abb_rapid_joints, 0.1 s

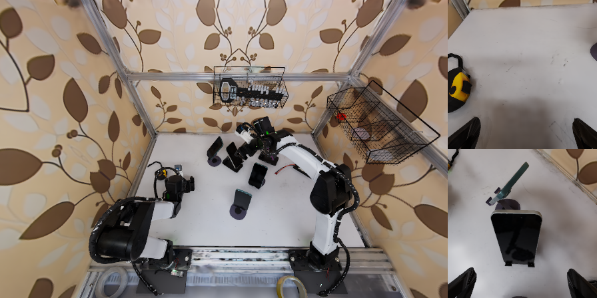R joints 25 117 105 -40 -18 -19, 456 -24 179, 39 54 -75, 79 -61 -3, 93. L joints -7 87 18 34 -13 -4, 350 294 50, 84 10 -54, 8 -99 -6, 93. Camera -58 64 798, 64 1 -77, 1 -100 0
T_ROB_R: MoveAbsJ [25.4,117.2,105.1,-40.4,-17.7,-19.2], vmax, fine, tool0;
T_ROB_R: g_MoveTo 93.4;
T_ROB_L: MoveAbsJ [-7.2,86.7,18.1,34.0,-12.6,-3.7], vmax, fine, tool0;
T_ROB_L: g_MoveTo 93.4;

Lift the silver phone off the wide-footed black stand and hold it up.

T_ROB_R: MoveAbsJ [25.6,117.6,105.4,-41.0,-18.2,-19.4], vmax, fine, tool0;
